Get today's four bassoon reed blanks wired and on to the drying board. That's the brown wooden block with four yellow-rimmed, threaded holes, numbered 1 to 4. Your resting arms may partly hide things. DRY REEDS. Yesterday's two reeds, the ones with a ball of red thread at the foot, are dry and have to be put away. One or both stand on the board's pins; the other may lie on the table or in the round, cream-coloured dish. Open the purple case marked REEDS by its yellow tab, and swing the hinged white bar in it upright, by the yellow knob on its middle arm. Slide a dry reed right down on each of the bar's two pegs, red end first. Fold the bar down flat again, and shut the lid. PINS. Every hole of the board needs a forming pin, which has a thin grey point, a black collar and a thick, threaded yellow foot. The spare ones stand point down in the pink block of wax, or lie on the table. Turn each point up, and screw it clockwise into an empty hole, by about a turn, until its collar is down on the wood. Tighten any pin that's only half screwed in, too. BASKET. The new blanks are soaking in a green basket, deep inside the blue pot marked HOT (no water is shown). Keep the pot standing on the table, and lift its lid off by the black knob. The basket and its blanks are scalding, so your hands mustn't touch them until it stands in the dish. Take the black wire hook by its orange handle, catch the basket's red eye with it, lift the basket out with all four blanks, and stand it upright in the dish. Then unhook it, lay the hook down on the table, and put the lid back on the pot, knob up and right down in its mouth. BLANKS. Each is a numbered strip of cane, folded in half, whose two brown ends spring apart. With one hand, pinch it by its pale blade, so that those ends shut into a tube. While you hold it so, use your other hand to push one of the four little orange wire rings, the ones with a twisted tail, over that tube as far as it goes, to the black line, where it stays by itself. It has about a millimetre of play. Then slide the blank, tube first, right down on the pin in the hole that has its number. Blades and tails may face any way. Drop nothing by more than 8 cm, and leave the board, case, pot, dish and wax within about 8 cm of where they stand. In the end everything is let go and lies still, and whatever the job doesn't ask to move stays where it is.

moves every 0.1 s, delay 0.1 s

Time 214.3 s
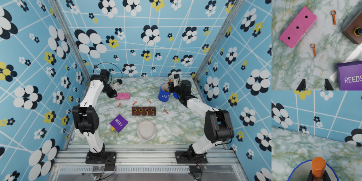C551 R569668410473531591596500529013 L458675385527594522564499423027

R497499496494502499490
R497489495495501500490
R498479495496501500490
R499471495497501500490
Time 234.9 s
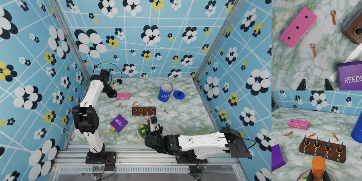C551 R521673331477532592597500524013 L458675385527594522564499423027

R509489501499499498490
R510484502
R507480502498498496490
R503474503496498495490
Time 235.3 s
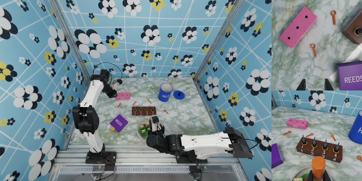C551 R523671331478533592597497524013 L458675385527594522564499423027

R503483511490497489490
R508497518485498482490
R521526529476498473490
R528548533468498466490
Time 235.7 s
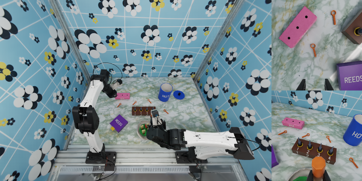C551 R526665336483541589597490523013 L458675385527594522564499423027

R540563531459499465490
R545565525454500469490
R551561513449501478490
R554556505446503485490
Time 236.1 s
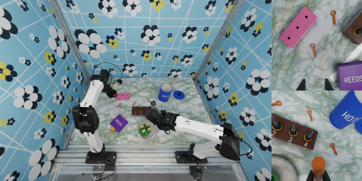C551 R541683350511572568591465522013 L458675385527594522564499423027

R553550493445506495490
R550546486444508502490
R545540479447511510490
R541535476449514516490
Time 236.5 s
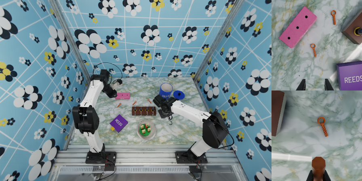C551 R561699355525594522592470525013 L458675385527594522564499423027

R532529477457515519490
R524524481465514519490
R512519485476510516490
R504516490484507513490
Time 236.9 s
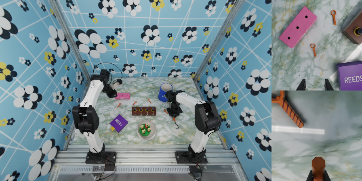C551 R577710352514597480598489513013 L458675385527594522564499423027

R497512492490503510490
R495511494493502507490
R494510495495501506490
R495509495496501505490
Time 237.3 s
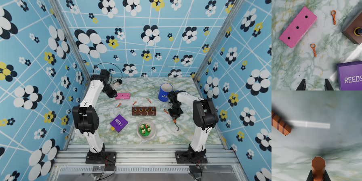C551 R578715351508596472599495511013 L458675385527594522564499423027

R496507493495501505490
R497505492495501504490
R497504492495502504490
R497503492495502504490
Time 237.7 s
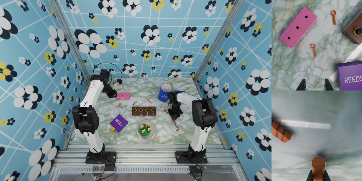C551 R578716351508596472599495512013 L458675385527594522564499423027

R497502492495502504490
R496502493495502504490
R496502492495502504490
R497502493495501504490
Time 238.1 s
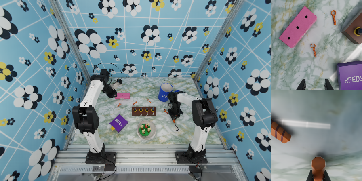C551 R578717351507596472599496511013 L458675385527594522564499423027

R497502493495501503490
R497501494496500502490
R498501496
hold
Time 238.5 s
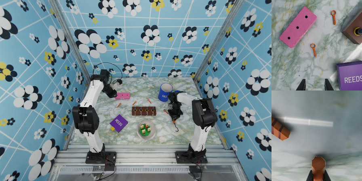C551 R577717349504595468599499510013 L458675385527594522564499423027

hold
hold
R500500500500500500521
R500500500500500500521
R500497499499500500517
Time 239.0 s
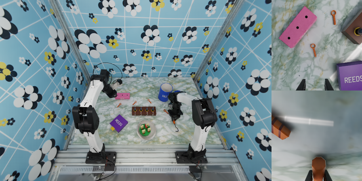C551 R577717349504594467599500510024 L458675385527594522564499423027

R501492500
R502483502500500499500
R502475505500501498500
R507468518504506497500
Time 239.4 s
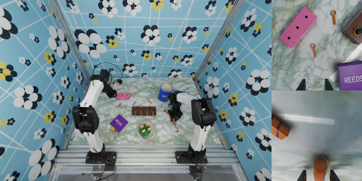C551 R577717348503594465600500510033 L458675385527594522564499423027

R513465528508512495500
R526470546516520493500
R536475561522526492500
R544483578529526492509
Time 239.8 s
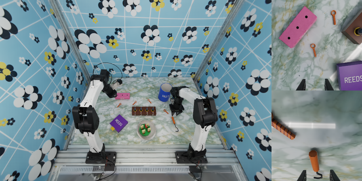C551 R580708359500597474600499498033 L458675385527594522564499423027

R548489593534523491509
R546491601537516491505
R544490605539510491500
R538486598538505492500
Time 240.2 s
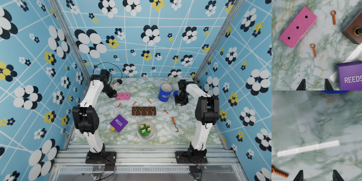C551 R593707383502600501597498476041 L458675385527594522564499423027

R534482591536502492500
R526482570528500493500
R520483553521500493500
R514483535515500494500
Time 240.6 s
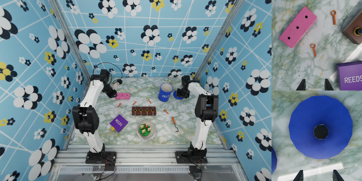C551 R601708403506597525596501473041 L458675385527594522564499423027

R511484525511501495500
R510484519510501496500
R510484518509502496500
R510485516508502496500
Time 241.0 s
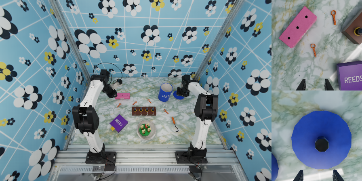C551 R601707406506595529597502474041 L458675385527594522564499423027

R509485516508502496500
R508487514507502496500
R506490510505501497500
R503493505503501498500
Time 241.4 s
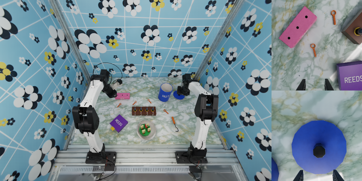C551 R603705410509594534596500473041 L458675385527594522564499423027

R501495502
R500497500
R499497500
R499497499
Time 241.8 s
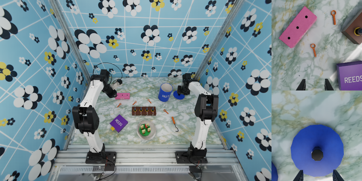C551 R604704411511593535596499473041 L458675385527594522564499423027

R499498499
R499498499
R499498499
R499498499
R499498499
R499498499
R499498499
R499498499
R499498499
R499498499
R500498499
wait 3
R499502499
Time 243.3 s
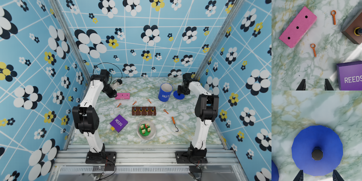C551 R604704411511593536596499473041 L458675385527594522564499423027

R499502499
R500503501
R501504503500500501500
R501508506
R502512509501500501500
R502517511
R503521513
R503527513
R503532512
R503530511
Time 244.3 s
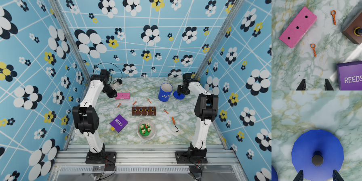C551 R604705413511592538596500473041 L458675385527594522564499423027

R503526510
R503521509
R502519507
R502519506
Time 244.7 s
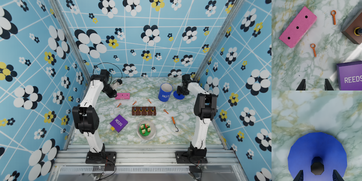C551 R605709414511592538596500472041 L458675385527594522564499423027

R501520504
R501520503497499501500
R501520503497499501500
R501520503497499501500
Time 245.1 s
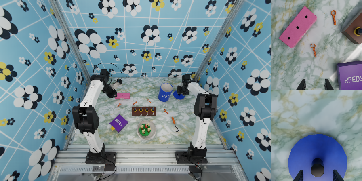C551 R605709415511592538596500472041 L458675385527594522564499423027

R501516502
R501506503500500500460
R500497504501500500460
R500495504502500499481
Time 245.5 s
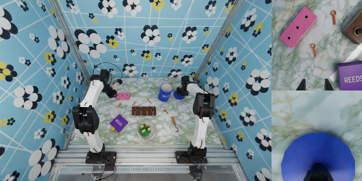C551 R605715414510593535596500473020 L458675385527594522564499423027

R500496503501500499480
R500498501501500499480
hold
hold
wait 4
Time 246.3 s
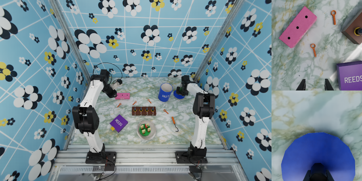C551 R605714416510593537596500473020 L458675385527594522564499423027

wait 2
R501498497499500500490
R501496495498500500490
R503486496498500499490
R505476497499499498490
R509453503503499495490
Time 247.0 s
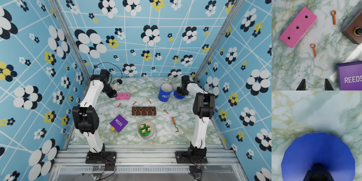C551 R606713415511593535596499473020 L458675385527594522564499423027

R513434509506498493490
R509414512510497493490
R504400512513496493490
R485401503512493496490
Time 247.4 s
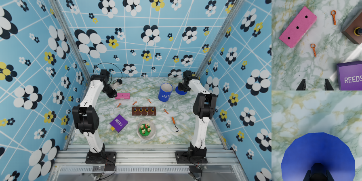C551 R608699420515590541597496475020 L458675385527594522564499423027

R468408495509490498490
R447431481501487501490
R429450473495483504490
R424476462487482505490
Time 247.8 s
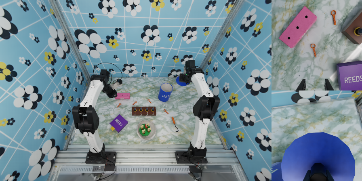C551 R599673422513584553598495483020 L458675385527594522564499423027

R428493457483482506490
R441510457480485505490
R452522460479487504490
R465526469481490502490
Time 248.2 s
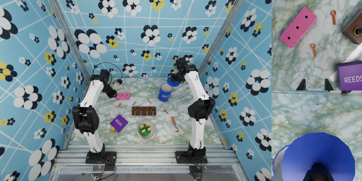C551 R577667413501589545600498502020 L458675385527594522564499423027

R474526475484493502490
R482519483488495502490
R487513488492497502490
R491510492494498502490
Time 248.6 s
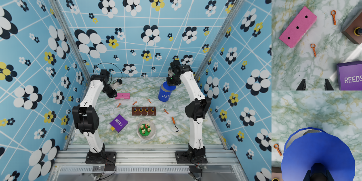C551 R570672407499594534600498509020 L458675385527594522564499423027

R493508494495498502490
R493508494495498502490
R494508494495498502490
R494507495496498502490
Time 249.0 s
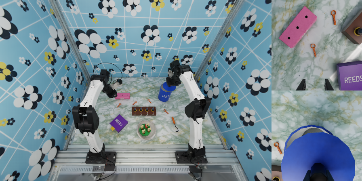C551 R570673407498595532600499509020 L458675385527594522564499423027

R494506496496499502490
R494505496497499501490
R496504497
R497502497
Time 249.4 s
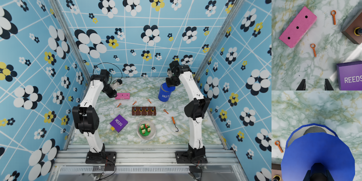C551 R569674406497595530599500510020 L458675385527594522564499423027

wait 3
R501501500
R500502501500501500490
R499504504500502500490
R498506507500503499490
R497508509500504499490
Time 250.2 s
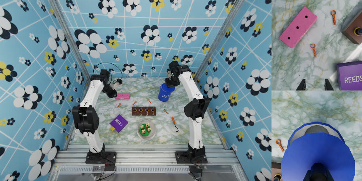C551 R568675406497596529599500511020 L458675385527594522564499423027

R497508510501503499490
R499505507
R501502506
R501501507
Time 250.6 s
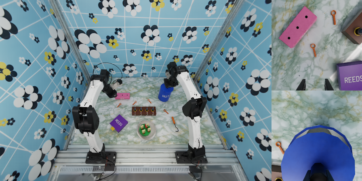C551 R566678407497596527600501509020 L458675385527594522564499423027

R501502507501502499490
R501502508
R501502509
R502500509503502499490
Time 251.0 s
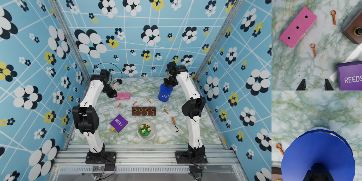C551 R566678409496596528600501509020 L458675385527594522564499423027

R502497510504501500490
R501498510506501500490
R501497512508501500490
R501498510509501500490
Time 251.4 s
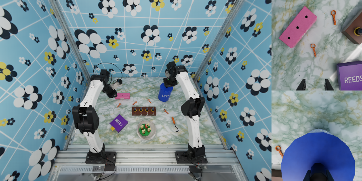C551 R566679410497596529600501509020 L458675385527594522564499423027

R501498508509501500490
R501499507508501500490
R502500505508501500490
R502501502505501500490
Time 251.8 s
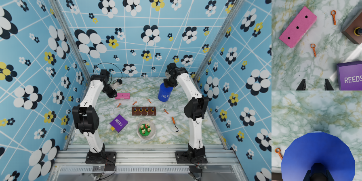C551 R566679410496594534600501509020 L458675385527594522564499423027

R502502500503501500490
R502502500
R503502500
R502502500
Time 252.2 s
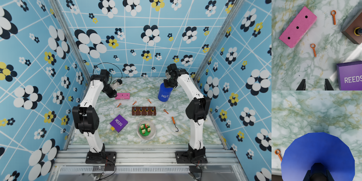C551 R566680410496593537600501509020 L458675385527594522564499423027

R502502500
R503502500
R503502500
R502502500
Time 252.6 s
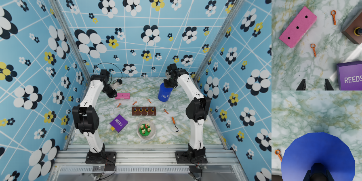C551 R566680410496593537600501509020 L458675385527594522564499423027

R502502500
R502502500
R502502500500501499522 L509500498501501500500
R502502500500501499522 L517501495501502499500
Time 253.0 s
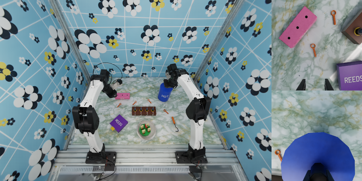C551 R566680409496593537600501509021 L458675385527594522564499423027

R502501500500501499519 L535503483501506498500
R502497501 L551503472501508496500
R503496499 L565502459501511495500
R503494496499501499500 L570501453502512494500
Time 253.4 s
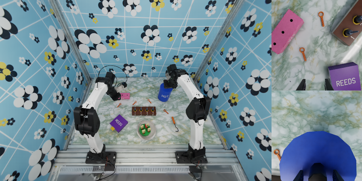C551 R566681409496593536600501508041 L469678378529594518558497418027

R503486493 L568505446502512494500
R503478489500500499500 L565509442502512493500
R492465492505495498500 L557515440504512494500
R482456494509491498500 L552519440505511495500
